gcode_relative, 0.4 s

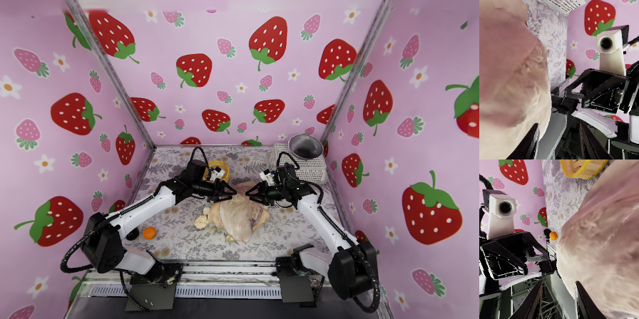R 232 -107 224, 17 87 -46, -8 -45 -89, 35. L 238 -29 230, -3 -89 -46, -3 -46 89, 42. Camera -133 -60 899, 64 -1 -77, -4 -100 -2

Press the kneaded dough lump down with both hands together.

T1 G91 G1 X0.0 Y0.0 Z0.0 A0.0 B0.0 C0.0 S25.7
T2 G91 G1 X0.2 Y-0.3 Z0.5 A-0.1 B-0.2 C0.2 S33.2
